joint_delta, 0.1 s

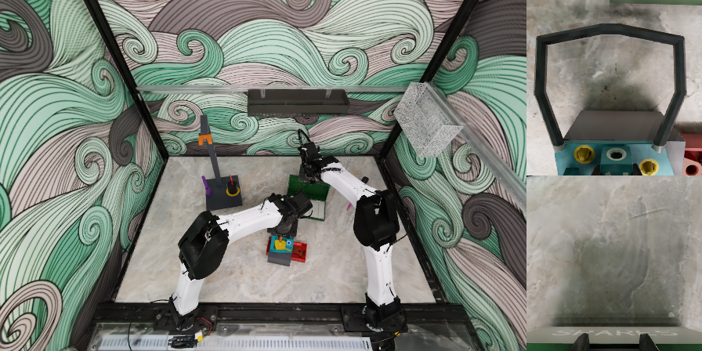R joints 23 125 107 -43 18 30, 515 -148 118, 55 -11 -82, -21 -98 0, 34. L joints -53 115 91 -56 -9 -42, 274 -17 78, 24 -4 -97, -18 -98 0, 18. Camera -123 49 879, 64 1 -77, 0 -100 0

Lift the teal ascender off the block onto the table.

R500500500500500500498 L500500500500500500482
